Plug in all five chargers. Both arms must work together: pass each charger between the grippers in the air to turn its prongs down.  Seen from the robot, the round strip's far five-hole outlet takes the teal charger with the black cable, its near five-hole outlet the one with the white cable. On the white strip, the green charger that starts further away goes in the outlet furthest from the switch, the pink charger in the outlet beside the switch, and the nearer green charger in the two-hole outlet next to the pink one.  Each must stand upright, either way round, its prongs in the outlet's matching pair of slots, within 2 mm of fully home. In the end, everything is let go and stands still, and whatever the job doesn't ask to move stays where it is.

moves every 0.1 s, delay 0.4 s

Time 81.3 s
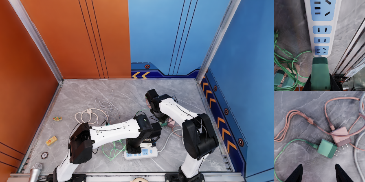C549 R540702367523593528565507424057 L493700317472596497509500400025

R508514487493499493500
R509514487493499493500
R509513487493499493500
R509511488494499494500
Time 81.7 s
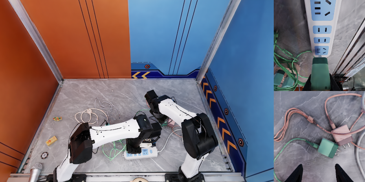C549 R540703367522593528564507424057 L493700317472596497509500400025

R508507491496499494500
R506502495498499496500
R504500498499499497500
R503499500
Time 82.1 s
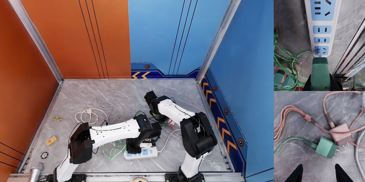C549 R540706365524594524565503424057 L493700317472596497509500400025

R502500500
hold
hold
hold
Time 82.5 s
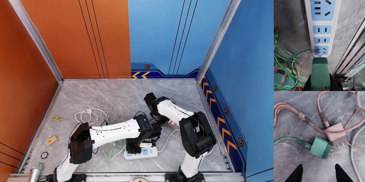C549 R541707364527594522565499424057 L493700317472596497509500400025

hold
hold
hold
L500504501
